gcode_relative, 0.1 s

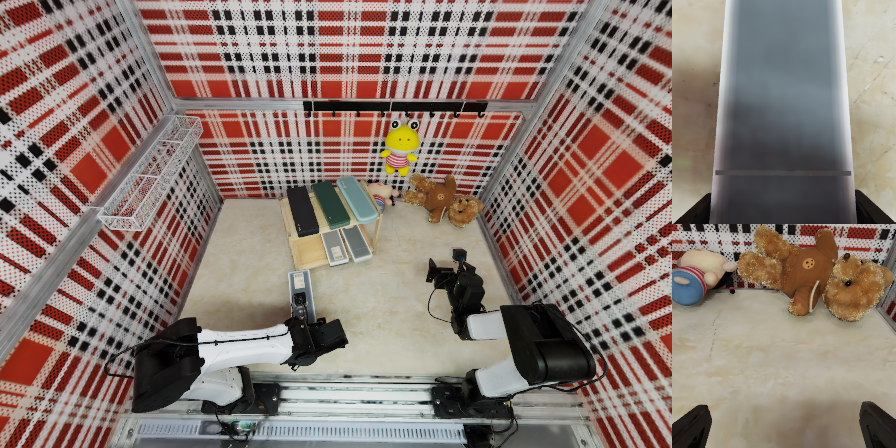R 376 -301 111, 96 -7 -27, -5 -100 5, 86. L 175 147 64, 57 13 -81, 20 -98 -1, 71. Camera -106 52 882, 64 1 -77, 2 -100 0

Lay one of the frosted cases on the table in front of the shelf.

T2 G91 G1 X-2.2 Y4.5 Z-5.7 A0.2 B0.3 C-0.4 S29.7
